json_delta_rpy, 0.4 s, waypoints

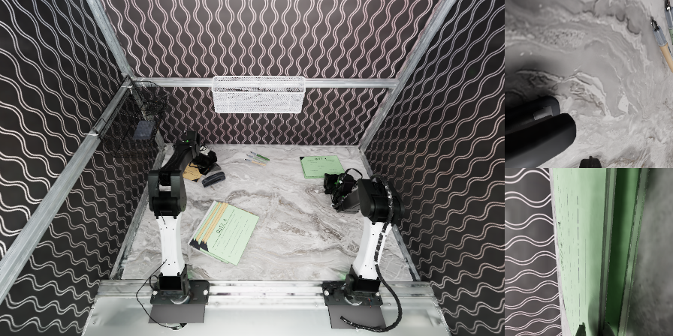R 517 -325 25, 92 5 -38, -38 -2 -92, 11. L 514 215 90, 26 -54 -80, 33 -72 60, 0. Camera -118 53 879, 63 0 -78, 0 -100 0

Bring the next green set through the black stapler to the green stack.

{"right": {"position": {"x": -38.5, "y": 12.4, "z": 19.6}, "rotation": {"roll": -0.5, "pitch": 1.0, "yaw": 3.6}, "grip": 0.14}}
